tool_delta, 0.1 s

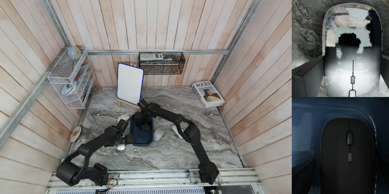R -28 872 473, -33 93 13, 2 -14 99, 66. L -175 881 318, -2 99 17, 99 0 11, 52. Camera 901, 0 77 64, 100 0 0

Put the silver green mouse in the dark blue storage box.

R503501491500500500498 L500500499500500500493
